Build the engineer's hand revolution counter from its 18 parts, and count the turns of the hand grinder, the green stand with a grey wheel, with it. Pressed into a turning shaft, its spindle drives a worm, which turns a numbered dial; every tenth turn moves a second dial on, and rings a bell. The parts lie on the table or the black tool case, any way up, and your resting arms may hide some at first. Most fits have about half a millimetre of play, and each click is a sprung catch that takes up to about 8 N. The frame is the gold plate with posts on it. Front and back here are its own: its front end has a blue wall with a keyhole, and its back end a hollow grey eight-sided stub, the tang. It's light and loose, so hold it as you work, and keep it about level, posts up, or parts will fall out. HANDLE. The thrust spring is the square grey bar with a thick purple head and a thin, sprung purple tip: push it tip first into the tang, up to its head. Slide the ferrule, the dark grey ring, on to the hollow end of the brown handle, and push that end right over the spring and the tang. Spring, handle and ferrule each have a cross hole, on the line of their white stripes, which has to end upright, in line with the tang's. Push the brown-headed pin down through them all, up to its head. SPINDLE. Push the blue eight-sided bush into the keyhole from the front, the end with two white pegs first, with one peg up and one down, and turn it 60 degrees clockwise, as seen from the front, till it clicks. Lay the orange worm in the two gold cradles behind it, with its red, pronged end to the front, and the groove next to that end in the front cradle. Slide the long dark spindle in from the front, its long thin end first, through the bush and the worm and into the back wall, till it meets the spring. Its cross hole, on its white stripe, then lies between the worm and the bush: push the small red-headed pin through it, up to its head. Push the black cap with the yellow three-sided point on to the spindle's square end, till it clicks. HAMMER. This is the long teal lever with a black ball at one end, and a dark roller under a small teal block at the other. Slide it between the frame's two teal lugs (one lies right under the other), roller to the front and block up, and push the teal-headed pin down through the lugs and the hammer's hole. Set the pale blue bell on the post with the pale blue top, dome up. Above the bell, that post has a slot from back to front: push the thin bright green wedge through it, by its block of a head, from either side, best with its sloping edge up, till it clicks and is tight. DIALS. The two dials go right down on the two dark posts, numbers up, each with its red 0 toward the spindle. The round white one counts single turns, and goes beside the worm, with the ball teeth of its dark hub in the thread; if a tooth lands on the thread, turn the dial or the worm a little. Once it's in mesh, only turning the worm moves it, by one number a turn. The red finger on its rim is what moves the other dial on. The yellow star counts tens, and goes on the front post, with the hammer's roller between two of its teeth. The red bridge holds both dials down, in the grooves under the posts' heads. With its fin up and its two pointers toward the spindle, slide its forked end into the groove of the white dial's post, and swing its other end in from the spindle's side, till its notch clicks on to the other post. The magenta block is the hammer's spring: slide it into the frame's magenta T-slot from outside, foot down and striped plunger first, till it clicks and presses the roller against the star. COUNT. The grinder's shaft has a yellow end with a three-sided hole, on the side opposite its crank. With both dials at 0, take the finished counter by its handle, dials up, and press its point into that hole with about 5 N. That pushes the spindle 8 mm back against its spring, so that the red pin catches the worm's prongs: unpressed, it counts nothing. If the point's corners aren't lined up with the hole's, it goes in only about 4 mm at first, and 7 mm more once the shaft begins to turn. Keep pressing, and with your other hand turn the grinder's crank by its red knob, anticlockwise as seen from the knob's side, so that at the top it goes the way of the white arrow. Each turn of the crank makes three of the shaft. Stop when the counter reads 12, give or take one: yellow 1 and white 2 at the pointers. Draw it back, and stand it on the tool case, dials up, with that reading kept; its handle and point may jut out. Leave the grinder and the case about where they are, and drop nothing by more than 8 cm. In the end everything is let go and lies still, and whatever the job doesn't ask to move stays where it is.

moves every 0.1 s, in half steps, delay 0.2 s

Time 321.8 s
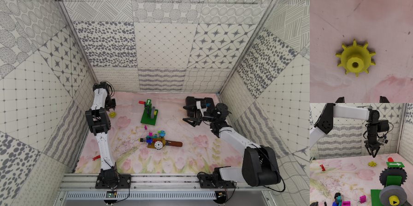C550 R551650356402500518518501598079 L421701398498600507596500529038

L495504504
hold
hold
hold
hold
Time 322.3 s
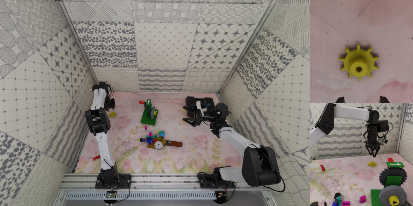C550 R551650356402500518518501598079 L420702399498600508595499530038

hold
L497520503491500499505
L493540509484498498505
L493542505484498498500
L497550486482498498500
L499540475484500498500
L497530482491500499500
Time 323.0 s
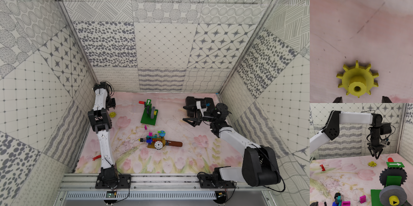C550 R551650356402500518518501598079 L419707403498600506595500531042

L497534486494500500500
L496534489
L493522494
L493510498
L493508498
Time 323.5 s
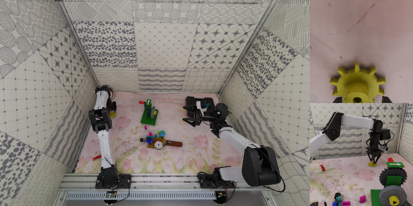C550 R551650356402500518518501598079 L420715400500600500595500531042

L495508498
L494510496
L495504493
L495498493
L495494493
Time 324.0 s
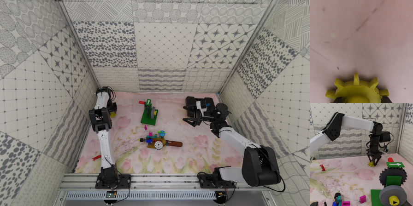C550 R551650356402500518518501598079 L420718401500600501595500531042

L495494493
L495492493
L495492493
L495494493
L495494493
L495494493
L496494495
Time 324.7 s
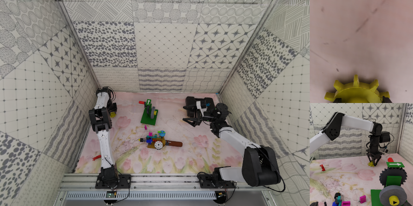C550 R551650356402500518518501598079 L420719401499600501595500531042

L496494495
L497494499
L502494499
L502494499
L502494499
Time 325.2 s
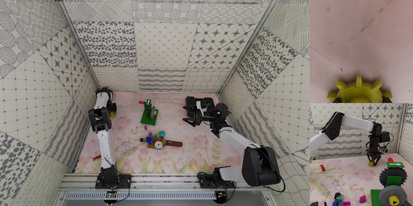C550 R551650356402500518518501598079 L419719400499600501595501531042

L502494499
L502494499
L501494502
L501494504
L502494506
L502496506
L502494506
L502496506
L502496506
L502496506
L501498504
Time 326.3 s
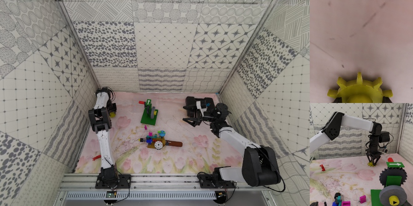C550 R551650356402500518518501598079 L419719400499600500595501531042

L501498504502500499460
L501498504502500499460
L501500502500500500478
L501500502500500500477
L501500502500500500477
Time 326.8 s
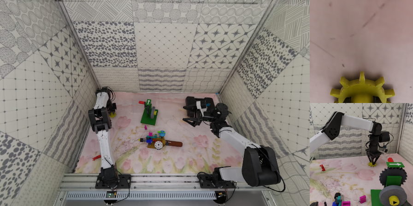C550 R551650356402500518518501598079 L419718400499600500595501531024

hold
L499504498
L499504498
L500504500
L502504499
L500504500
L501506497
L501506497
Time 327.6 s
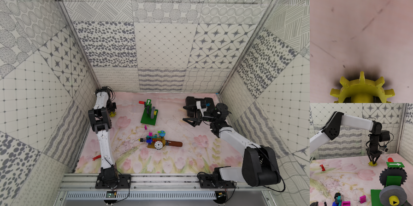C550 R551650356402500518518501598079 L418717401498600501595501531024

L501506497
L500508496
L500506496
L501506497
L501506497
L501506497
L499506498
L499506498
L501506497
L501506497
L501506497
L499506498
L501506497
L501506497
L501506497
L499504498
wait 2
L507478506506502498490
L511454511512504498490
L540436493528512489490
L570416476545518483490
L599394456559526475490
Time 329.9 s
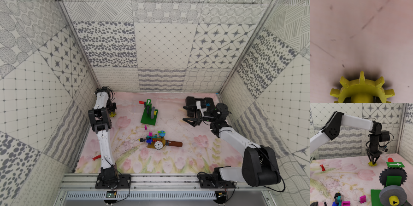C550 R551650356402500518518501598079 L419718400499600501595500531024

L609380471572530470490
L618382485580536468490
L621390482577538466490
L626396478575542465490
L630392476574546463490
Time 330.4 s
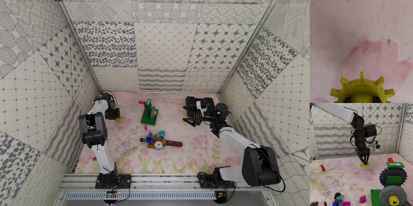C550 R551650356402500518518501598079 L438705381518596522596479516024

L633386477575548461490
L634382477576552458490
L636380476576554458490
L638376475576558458490
L643374476578562457490
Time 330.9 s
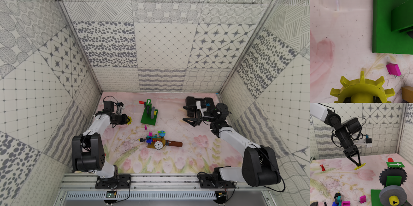C550 R551650356402500518518501598079 L462693369546577544588457481024

L643368476578564457490
L643366476580566457490
L642362474580568457490
L640362475579570455490
L639362473577572456490
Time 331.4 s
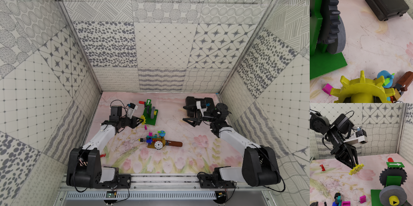C550 R551650356402500518518501598079 L488678362578546542562453437024

L635374479574574457490
L630376483570572460490
L610374492567564464490
L592380495563556468490
L566400494553544471490
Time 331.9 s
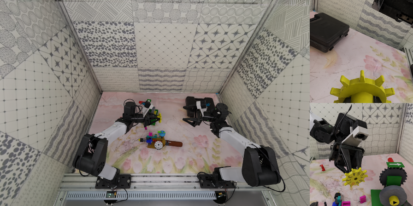C550 R551650356402500518518501598079 L516665359598516513518468407024

L553418493545536477490
L544434492538530481490
L542436493536528482490
L528444494531520486490
L514454491525514488490
